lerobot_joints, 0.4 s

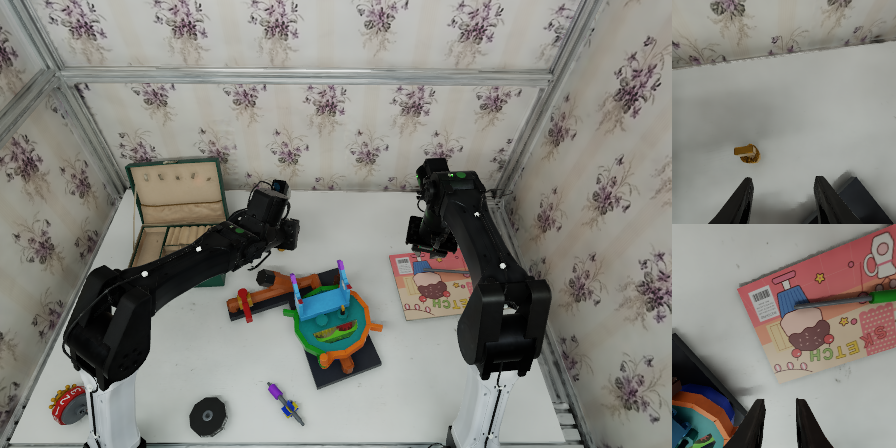R joints 5 113 109 -78 3 19, 402 -273 165, 16 -3 -99, -24 -97 -1, 22. L joints -32 115 89 -16 -11 -15, 488 42 145, 72 -22 -65, -23 -97 7, 44. Camera -113 -62 867, 65 -1 -76, 0 -100 2
{"right_j1.pos": 4.7, "right_j2.pos": 113.0, "right_j3.pos": 108.8, "right_j4.pos": -77.8, "right_j5.pos": 3.5, "right_j6.pos": 19.4, "right_grip.pos": 24, "left_j1.pos": -31.5, "left_j2.pos": 114.8, "left_j3.pos": 89.3, "left_j4.pos": -16.4, "left_j5.pos": -10.6, "left_j6.pos": -14.9, "left_grip.pos": 49}

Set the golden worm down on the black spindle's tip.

{"right_j1.pos": 4.7, "right_j2.pos": 113.0, "right_j3.pos": 108.8, "right_j4.pos": -77.8, "right_j5.pos": 3.5, "right_j6.pos": 19.4, "right_grip.pos": 25, "left_j1.pos": -29.7, "left_j2.pos": 113.7, "left_j3.pos": 83.6, "left_j4.pos": -12.0, "left_j5.pos": -13.7, "left_j6.pos": -12.8, "left_grip.pos": 50}
